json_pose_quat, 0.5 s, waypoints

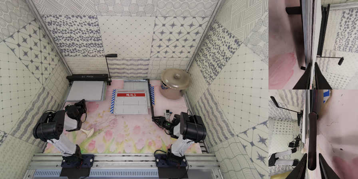R 274 -220 42, 55 79 -27, -1 -32 -95, 32. L 406 356 96, 98 6 -21, 21 1 98, 11. Camera -121 -52 888, 64 -1 -77, 0 -100 1
{"right": {"position": [0.274, -0.220, 0.042], "rotation": [0.560, -0.777, 0.170, -0.231], "gripper": 0.032}, "left": {"position": [0.406, 0.356, 0.096], "rotation": [0.429, 0.537, 0.564, 0.457], "gripper": 0.011}}

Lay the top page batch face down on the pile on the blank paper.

{"right": {"position": [0.273, -0.220, 0.042], "rotation": [0.561, -0.778, 0.173, -0.225], "gripper": 0.031}, "left": {"position": [0.356, 0.306, 0.106], "rotation": [0.428, 0.533, 0.560, 0.468], "gripper": 0.046}}
